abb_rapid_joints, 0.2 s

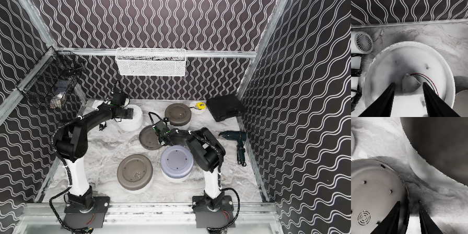R joints 39 110 64 -15 20 31, 373 -69 28, 57 3 -82, 6 -100 0, 35. L joints -16 115 86 -26 -4 -9, 499 180 96, 57 -7 -82, -10 -100 2, 53. Camera -153 -94 885, 62 -3 -78, -1 -100 3
T_ROB_R: MoveAbsJ [39.5,110.0,63.7,-14.7,20.0,31.1], vmax, fine, tool0;
T_ROB_R: g_MoveTo 35.0;
T_ROB_L: MoveAbsJ [-15.7,114.8,86.1,-25.9,-4.1,-8.8], vmax, fine, tool0;
T_ROB_L: g_MoveTo 53.5;

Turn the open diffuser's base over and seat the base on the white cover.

T_ROB_R: MoveAbsJ [39.5,110.0,63.6,-14.5,20.0,31.1], vmax, fine, tool0;
T_ROB_R: g_MoveTo 34.3;
T_ROB_L: MoveAbsJ [-15.8,115.0,86.2,-25.8,-4.5,-8.9], vmax, fine, tool0;
T_ROB_L: g_MoveTo 53.7;
